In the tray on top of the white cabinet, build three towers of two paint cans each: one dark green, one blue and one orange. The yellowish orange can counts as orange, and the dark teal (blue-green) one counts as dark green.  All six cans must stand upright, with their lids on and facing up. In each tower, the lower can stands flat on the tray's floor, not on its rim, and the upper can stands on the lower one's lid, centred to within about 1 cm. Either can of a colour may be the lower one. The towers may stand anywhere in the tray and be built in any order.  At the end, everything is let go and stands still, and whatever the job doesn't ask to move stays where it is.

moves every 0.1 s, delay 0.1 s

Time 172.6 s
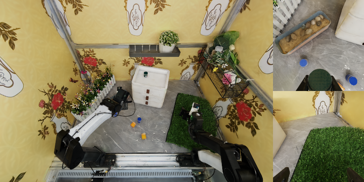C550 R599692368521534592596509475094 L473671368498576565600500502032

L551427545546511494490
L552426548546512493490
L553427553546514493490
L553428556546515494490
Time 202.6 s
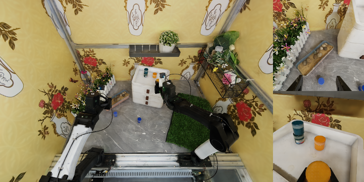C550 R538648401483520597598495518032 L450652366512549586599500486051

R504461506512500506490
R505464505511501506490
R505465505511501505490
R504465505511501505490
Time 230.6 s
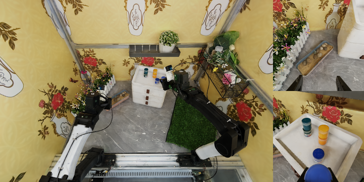C550 R543639395464541584592499540031 L450652366512549586599500486052

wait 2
R496501507
R493501514
R489504524
R485513532
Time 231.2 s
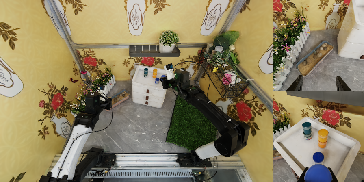C550 R543635397463538585592499540031 L450652366512549586599500486052

R484524535496500498490
R484527535496500498490
R488528526
R491527518
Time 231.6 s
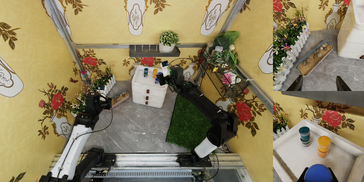C550 R538639406463540584592499540031 L450652366512549586599500486052

R495525511
R496525508
R497529506
R498531505496500498490
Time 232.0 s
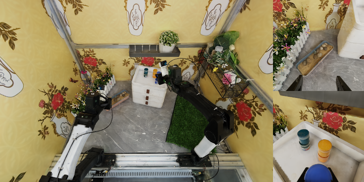C550 R537640409463538585591499540031 L450652366512549586599500486052

R498528504496500498490
R498526504496500498490
R498526504496500498490
R498525504496500498490
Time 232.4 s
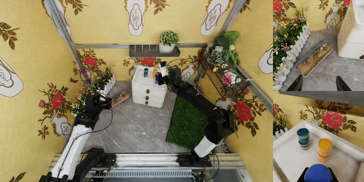C550 R537641409463537585591499540031 L450652366512549586599500486052

R498526503495500498490
R498524503495500498490
R499516502497500499490
R500507501
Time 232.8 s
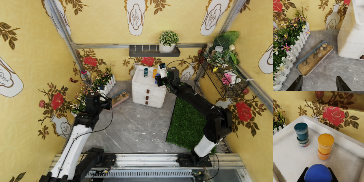C550 R537647410463541584591499540031 L450652366512549586599500486052

hold
R500498500
hold
hold
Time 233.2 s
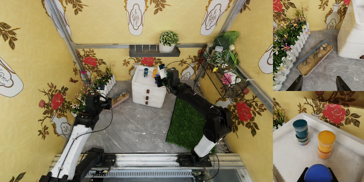C550 R537648410463541583591499541031 L450652366512549586599500486052

hold
R500499499500500500522
R500499499500500500522
R500499499500500500519
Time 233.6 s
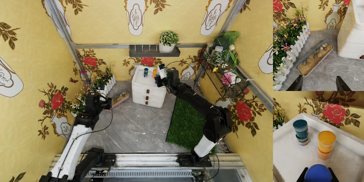C550 R537648410463541583591499541042 L450652366512549586599500486052

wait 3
R501494498
R502488497
R505478490
R507468484
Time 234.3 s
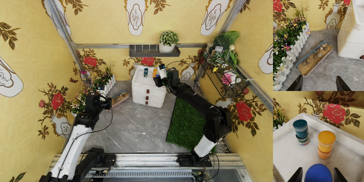C550 R537648410463542583591499541052 L450652366512549586599500486052

R512458473
R517452464
R518457460
R518467460
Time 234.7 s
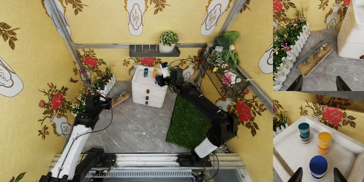C550 R540639403463541584591499541052 L450652366512549586599500486052

R515483467
R513498472496500498500
R509506480495500498500
R507507485495500498500
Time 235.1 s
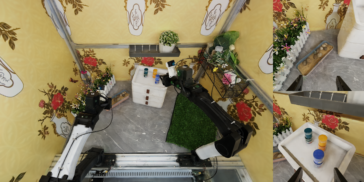C550 R544629394463537585591499540052 L450652366512549586599500486052

R504505490496500498500
R503502492
R503501494
R503499494
